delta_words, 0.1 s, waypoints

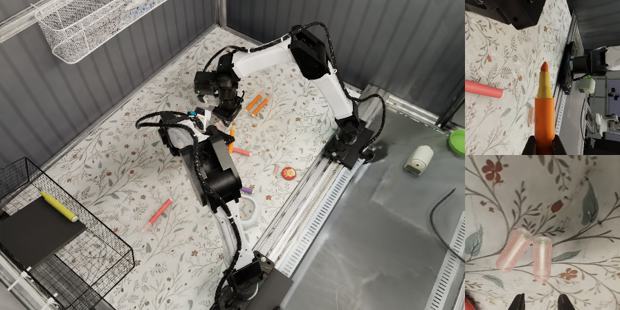R -11 957 764, 2 100 0, 52 -1 86, 24. L -8 869 618, 80 44 41, 50 -87 -4, 14. Camera 998, 0 84 55, 100 0 0

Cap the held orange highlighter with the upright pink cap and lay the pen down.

R left 1 down 2 tipaway 0 close 1 L down 1 near 1 tipaway 0 close 14
